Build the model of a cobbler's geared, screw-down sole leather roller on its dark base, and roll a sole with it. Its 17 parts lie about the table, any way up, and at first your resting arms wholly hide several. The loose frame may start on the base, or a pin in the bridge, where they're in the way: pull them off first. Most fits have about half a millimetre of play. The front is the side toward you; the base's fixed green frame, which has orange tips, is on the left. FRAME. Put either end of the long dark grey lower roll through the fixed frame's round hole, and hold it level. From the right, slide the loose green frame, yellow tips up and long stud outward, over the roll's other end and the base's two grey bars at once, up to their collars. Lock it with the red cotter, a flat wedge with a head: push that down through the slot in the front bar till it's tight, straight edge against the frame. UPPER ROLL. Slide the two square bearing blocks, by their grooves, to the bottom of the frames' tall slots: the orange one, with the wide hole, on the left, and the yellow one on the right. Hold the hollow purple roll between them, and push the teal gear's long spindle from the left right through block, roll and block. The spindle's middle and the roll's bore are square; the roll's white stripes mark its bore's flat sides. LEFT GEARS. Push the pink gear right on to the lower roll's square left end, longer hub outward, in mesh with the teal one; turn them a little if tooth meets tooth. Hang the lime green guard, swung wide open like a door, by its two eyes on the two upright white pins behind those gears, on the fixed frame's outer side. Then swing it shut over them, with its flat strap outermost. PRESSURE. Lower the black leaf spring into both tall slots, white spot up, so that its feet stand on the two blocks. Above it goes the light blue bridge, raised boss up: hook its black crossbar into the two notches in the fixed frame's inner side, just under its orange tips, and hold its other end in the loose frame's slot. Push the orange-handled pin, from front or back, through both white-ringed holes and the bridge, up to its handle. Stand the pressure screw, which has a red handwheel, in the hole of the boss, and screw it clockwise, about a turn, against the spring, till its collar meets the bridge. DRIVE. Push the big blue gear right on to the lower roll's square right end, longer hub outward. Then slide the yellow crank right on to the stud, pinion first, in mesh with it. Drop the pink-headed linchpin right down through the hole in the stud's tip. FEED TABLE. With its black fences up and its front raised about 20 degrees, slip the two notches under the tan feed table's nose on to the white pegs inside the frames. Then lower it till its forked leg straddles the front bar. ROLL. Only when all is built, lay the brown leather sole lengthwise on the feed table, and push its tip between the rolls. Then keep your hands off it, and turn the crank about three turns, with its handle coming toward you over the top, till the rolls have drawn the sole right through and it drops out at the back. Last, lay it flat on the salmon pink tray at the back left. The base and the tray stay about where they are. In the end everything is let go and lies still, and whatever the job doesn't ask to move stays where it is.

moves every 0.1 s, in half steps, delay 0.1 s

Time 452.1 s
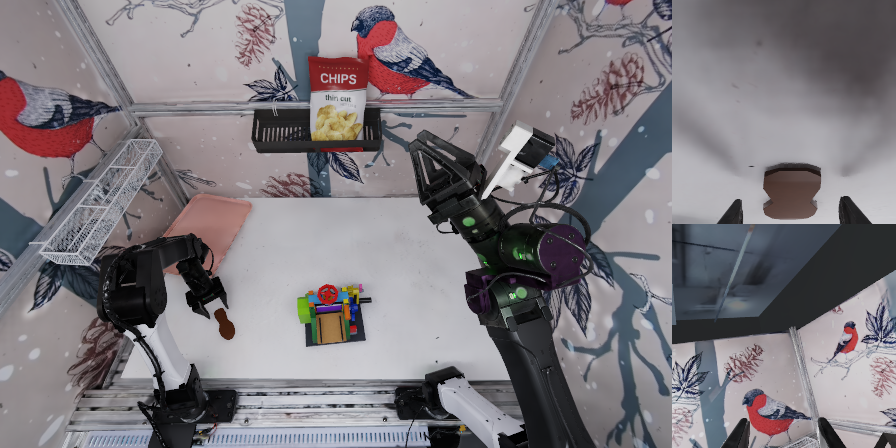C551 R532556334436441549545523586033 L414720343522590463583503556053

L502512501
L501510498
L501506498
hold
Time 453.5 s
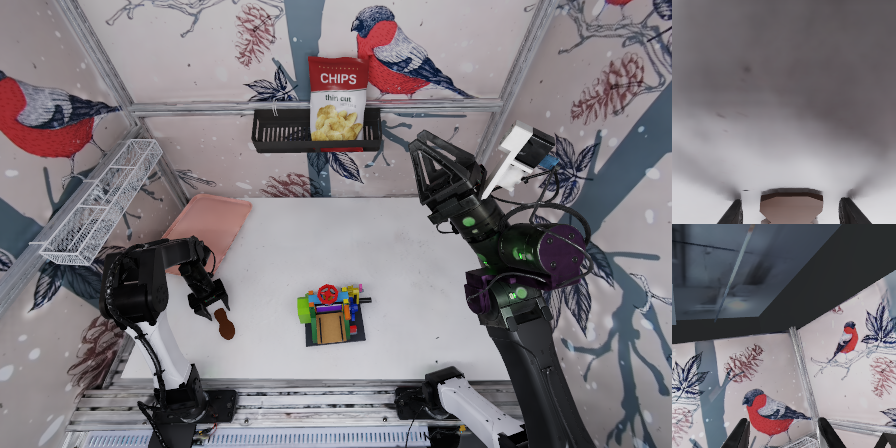C551 R532556334436441549545523586033 L414723343522590463583503556053

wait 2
L500500500500500500460
L500500500500500500460
L501500503500500500466
L497500501500500500468
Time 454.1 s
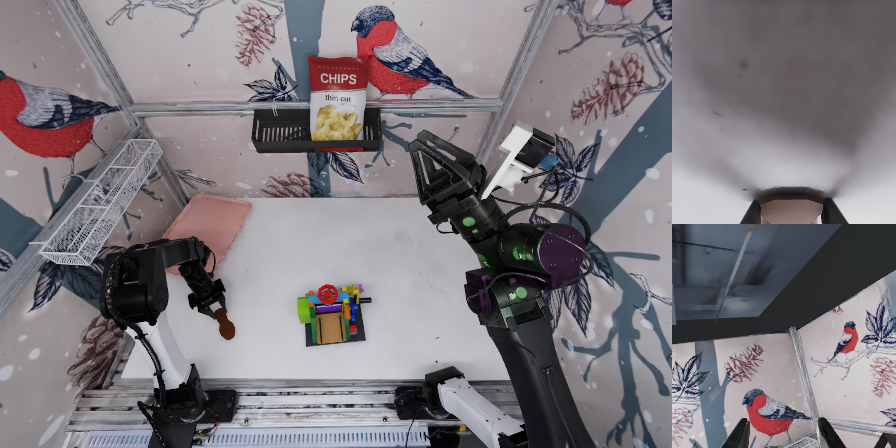C551 R532556334436441549545523586033 L414723343523590463583502556033

L497500501500500500468
L497500501500500500468
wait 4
R499518520498506490500 L502470501
R495538543494514481500 L502442501502502501490
R493574573489522465500 L525422504506526501490
R488604600484528453500 L546410506514550503490
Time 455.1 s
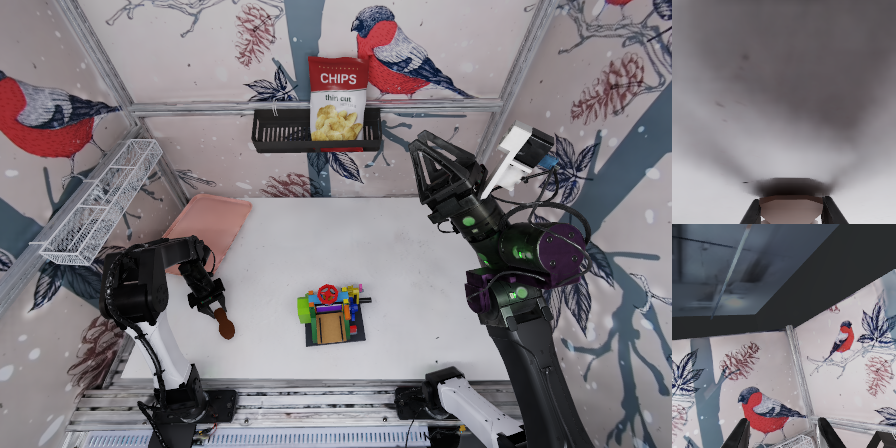C551 R533557336435443551549521585033 L414721343522590462583502555033

R488636616479530441500 L570412501519574503490
R490652617478530434500 L575420495520584501490
R499664604479524428500 L572428488518586500490
R505668589480518426500 L568432486518586500490
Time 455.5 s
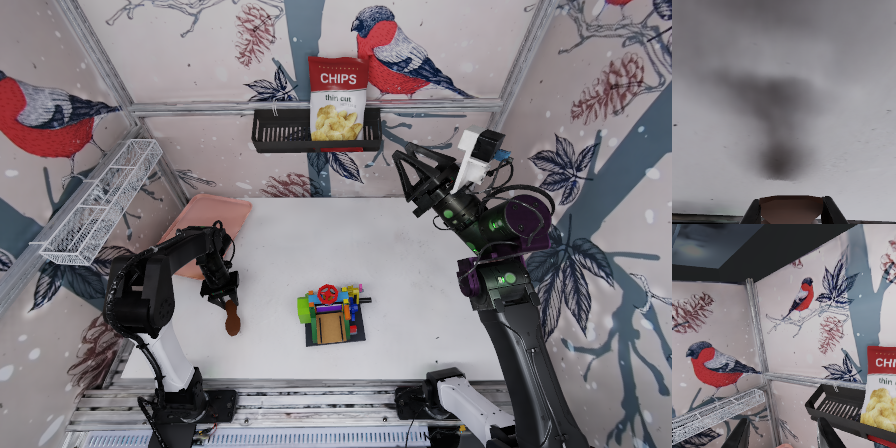C551 R532575353433466566566515574033 L427711344510593465597498522033

R510674571481510424500 L567432484520588501490
R511676556481504424500 L568428479522588501490
R516680538480496426500 L566426474522588501490
R518682525479488428500 L564426473522588501490
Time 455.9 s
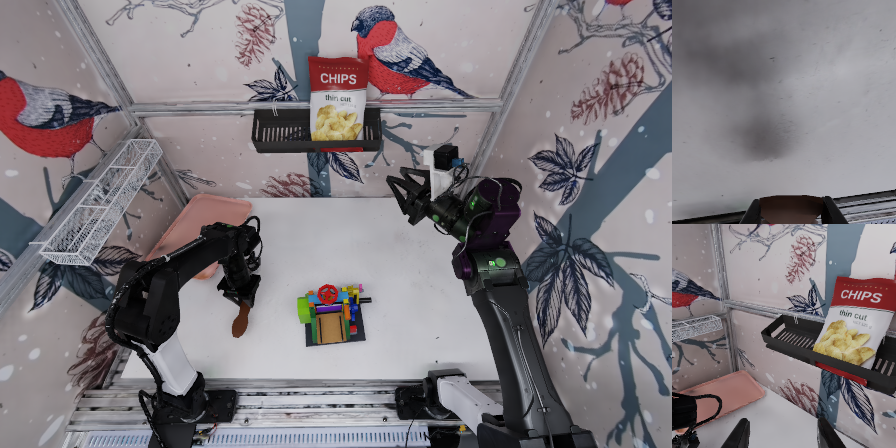C551 R534600366433499574574499567033 L441704341496596472597497476033

R519688510477480431504 L561426466522588501490
R519688499477472436500 L560428464521590500490
R517686484476462442500 L556428457521590500490
R515682472476454447500 L555428456522590498490
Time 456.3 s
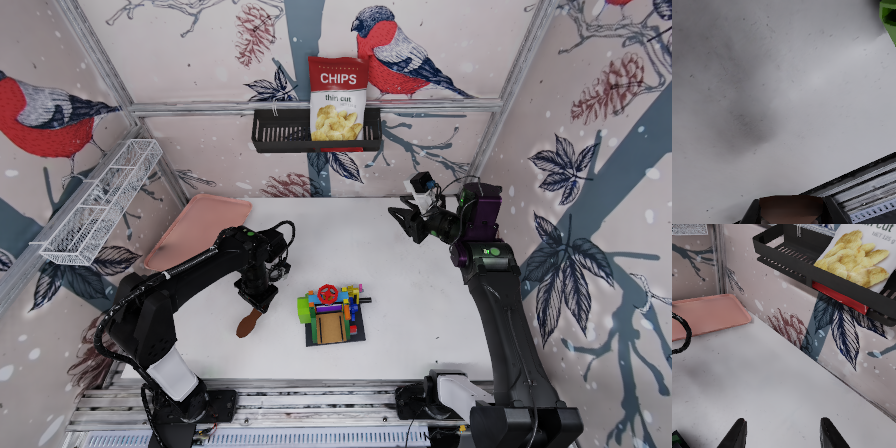C551 R538628370434531568568485572036 L453696335487598485576500435033

R510680460476444456500 L550430452522588498490
R506678451476438465500 L546430452522588498490
R499674447478434477500 L544432451522588498490
R492668446480430487500 L543434453522590498490
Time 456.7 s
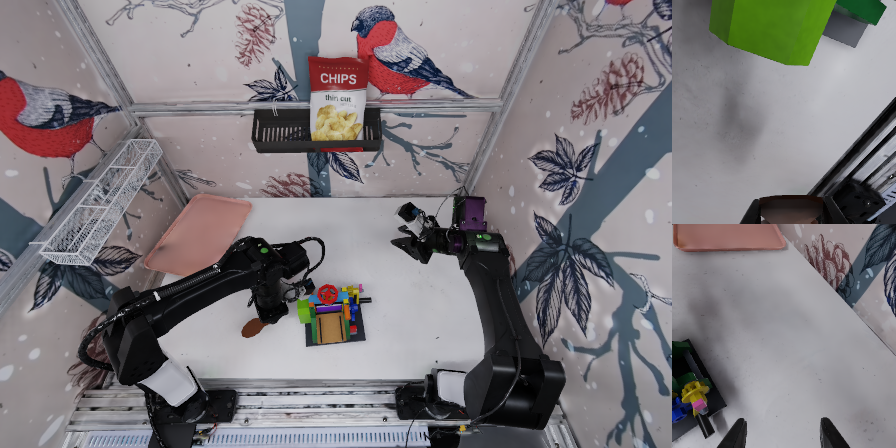C551 R542656368431556547546484587036 L463689325484599499538505408033

R481662449483430498500 L541438452522590498490
R477656454487434507500 L539442453522590498490
R472648451490438515500 L539446453522588498490
R469640447491442520500 L539450455521588500490
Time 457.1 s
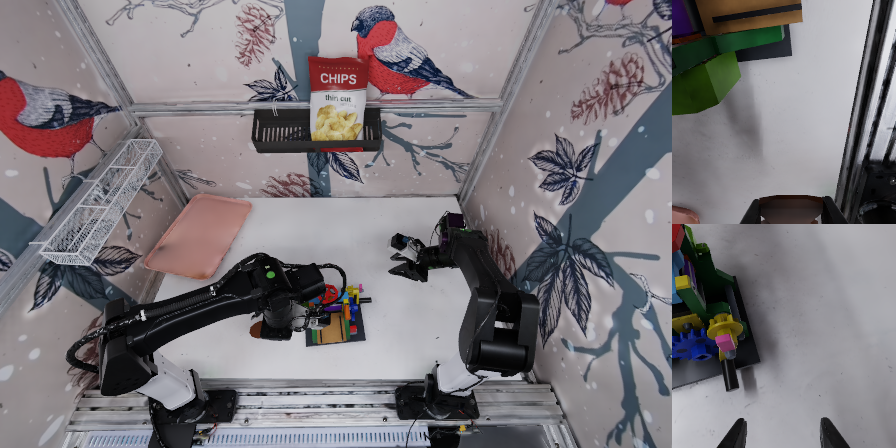C551 R541685362425564516517495598036 L471683315488598513491512401033

R465618447495452522500 L544456460522590501490
R459600445497460523500 L546462463522590501490
R451564456500472521500 L554476470522590505490
R446538474504482518500 L564486477522590505490
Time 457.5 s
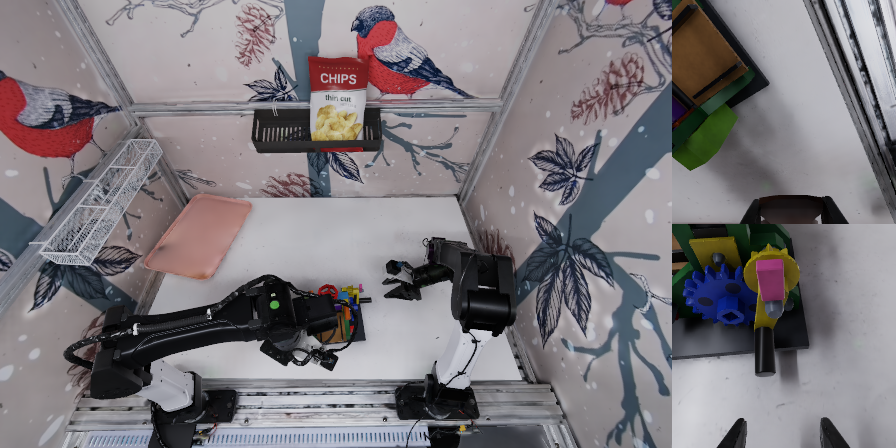C551 R538707355420560494494502600036 L478680306493597524447517417033

R459512487503492515500 L582516491521588511490
R472500492500498513500 L594542502520588517490
R485494494496500512500 L602570513520586522490
R488494489493502510500 L606580518520586522490
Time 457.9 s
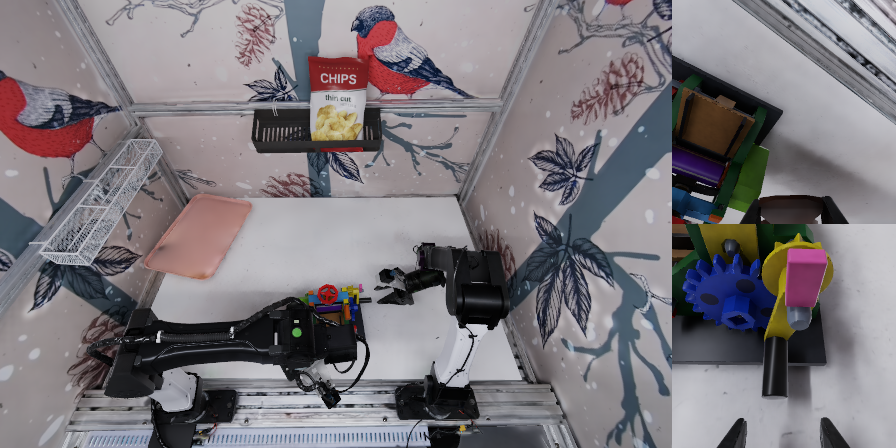C551 R533711354419559492488497599036 L487686302495595532415513449033

R487494486490502511500 L594582527518576517490
R487494486490500511500 L579582535516566513490
R489494487491500509500 L553560549512544504490
R492496489492500507500 L530544554509528500490
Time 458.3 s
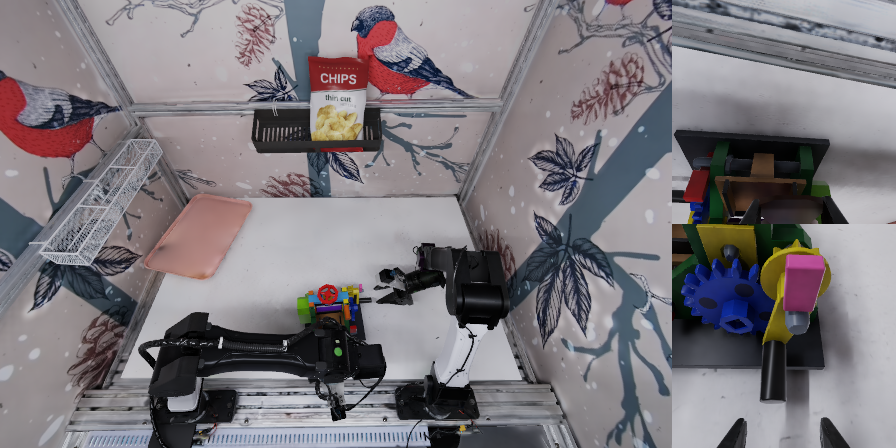C551 R533711353418557492488496599036 L498701305495592538402502483033

R494496490494500503500 L518518548507514495490
R497498492 L514504533507508495490
R499500493 L515498519506506494490
R500500496 L512498515506504494490
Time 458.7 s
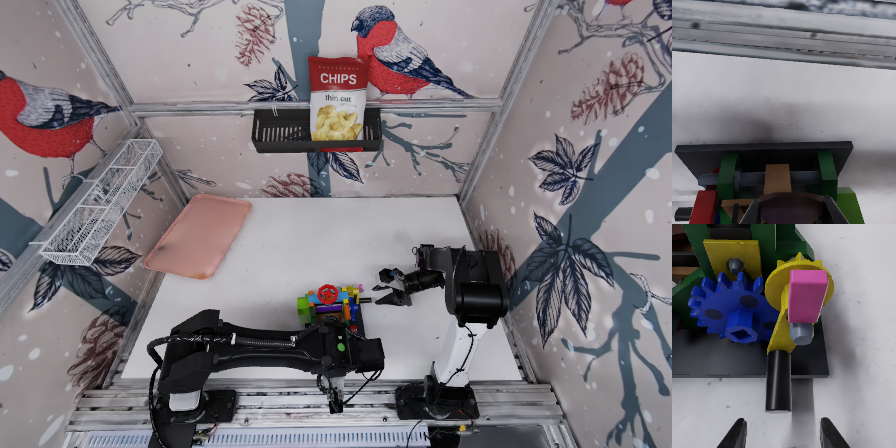C551 R532710353417554491488499599036 L499706310497592540400500491033

L509498514505502496490
L502498513
L502496510
L501496507
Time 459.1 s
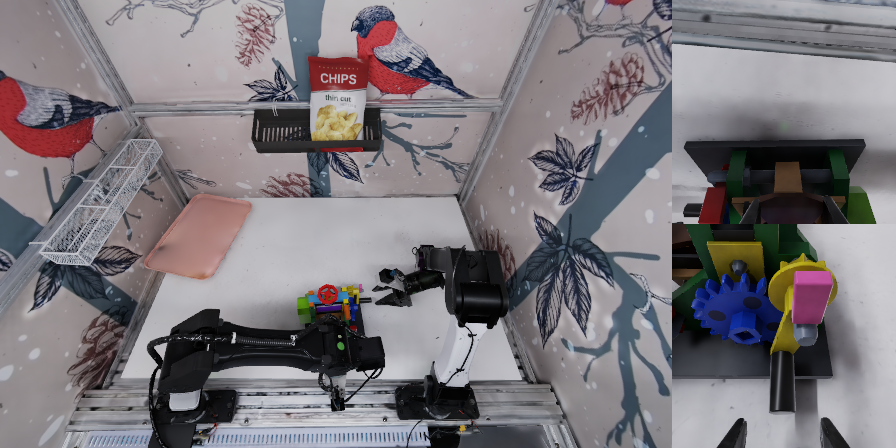C551 R532710352416554490488500599036 L501706311499591541400503492033

hold
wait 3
L499502502498498499490
L498506504496498500490
L499510506494500499490
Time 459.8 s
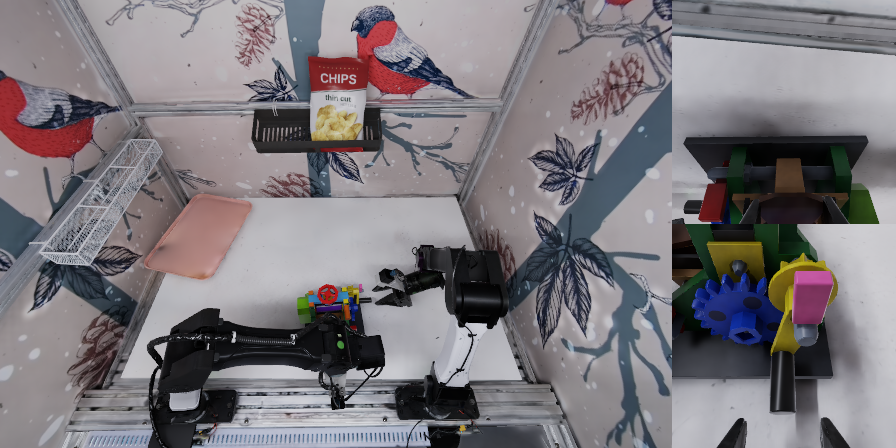C551 R532710352416554490488500599036 L501706312499591542400503492033

L498514504491500500490
L499512502491502500490
L502508501492502498490
L504508502494502499490
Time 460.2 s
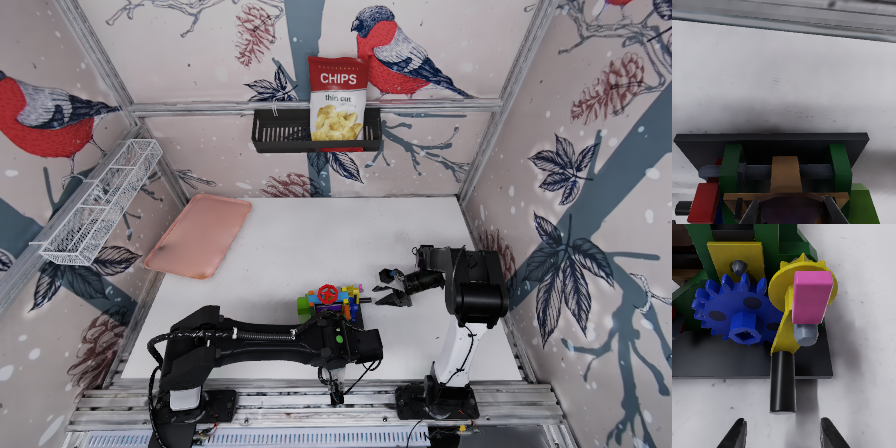C551 R531710352416554490488500599036 L500706314499591541400502491033

L503506504494502499490
L502506505
L503506508
L503504508
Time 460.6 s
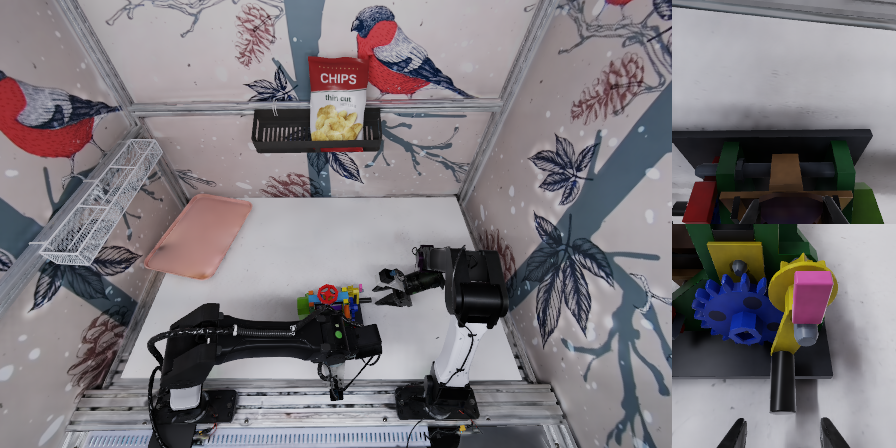C551 R531710352416554490488500599036 L500707316499591541400502491033

L503504508
L503504511
L502504513
L503502515
